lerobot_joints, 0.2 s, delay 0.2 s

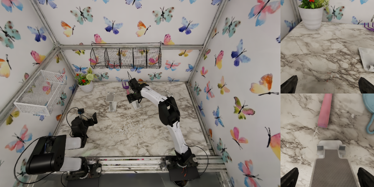R joints 31 131 114 -48 4 7, 474 -37 95, 40 16 -90, 37 -93 0, 93. L joints 2 83 11 53 1 -2, 344 314 101, 95 2 -32, 3 -100 3, 93. Camera -127 -23 875, 64 -6 -77, -9 -100 0
{"right_j1.pos": 31.3, "right_j2.pos": 131.2, "right_j3.pos": 114.4, "right_j4.pos": -48.5, "right_j5.pos": 4.4, "right_j6.pos": 7.5, "right_grip.pos": 100, "left_j1.pos": 1.7, "left_j2.pos": 83.2, "left_j3.pos": 11.4, "left_j4.pos": 52.9, "left_j5.pos": 0.7, "left_j6.pos": -2.2, "left_grip.pos": 100}

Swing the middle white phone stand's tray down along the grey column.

{"right_j1.pos": 30.8, "right_j2.pos": 131.2, "right_j3.pos": 112.7, "right_j4.pos": -46.9, "right_j5.pos": 4.1, "right_j6.pos": 7.0, "right_grip.pos": 100, "left_j1.pos": 1.7, "left_j2.pos": 83.2, "left_j3.pos": 11.4, "left_j4.pos": 52.9, "left_j5.pos": 0.7, "left_j6.pos": -2.2, "left_grip.pos": 100}
